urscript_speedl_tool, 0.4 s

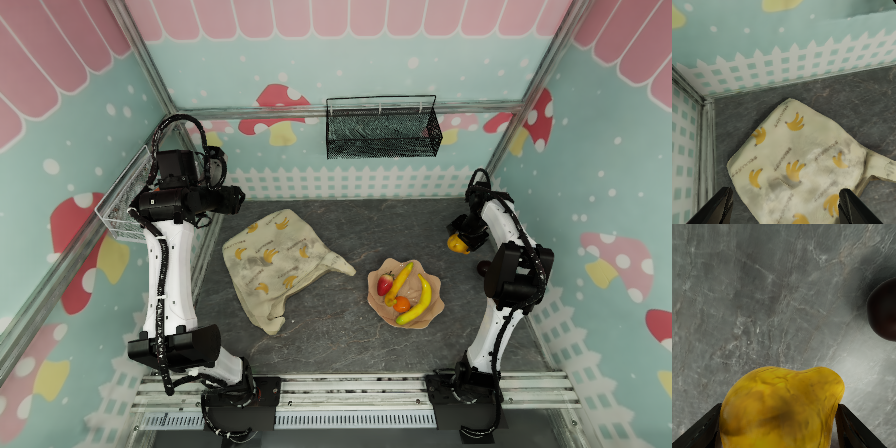R 422 780 557, 4 99 16, 59 11 -80, 69. L -285 509 518, 12 64 76, 98 4 -20, 66. Camera 903, -1 77 63, 100 1 0

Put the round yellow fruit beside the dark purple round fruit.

speedl(in_tool([0.134, 0.005, 0.055, 0.06, 0.10, -0.30]), a=5) # right
rq_move(74) # right
speedl(in_tool([-0.047, 0.136, 0.042, -0.17, -0.17, 0.00]), a=5) # left
rq_move(71) # left
